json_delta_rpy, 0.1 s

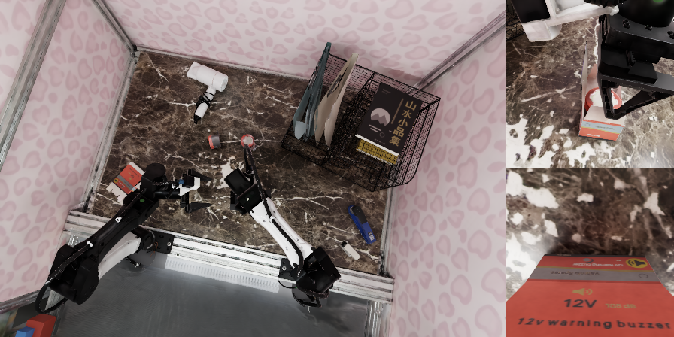R 214 -51 79, 3 3 -100, 22 -98 -2, 91. L 212 97 130, 19 -93 -32, -95 -26 19, 86. Camera 159 -73 1068, 17 4 -98, 20 -98 0

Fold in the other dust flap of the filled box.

{"right": {"position": {"x": 0.2, "y": 0.1, "z": -0.9}, "rotation": {"roll": -0.1, "pitch": 0.1, "yaw": 0.0}, "grip": 0.73}, "left": {"grip": 0.88}}
